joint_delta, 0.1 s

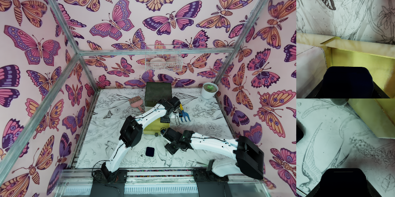R joints 57 82 46 -41 5 14, 160 -80 59, 18 16 -97, 67 -74 0, 58. L joints -48 133 121 -64 -13 48, 367 -55 97, 33 -3 -94, -94 8 -33, 59. Camera -105 61 898, 63 0 -78, -1 -100 -2

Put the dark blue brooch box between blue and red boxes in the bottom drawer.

R501498505498500500460 L500500500500500500458
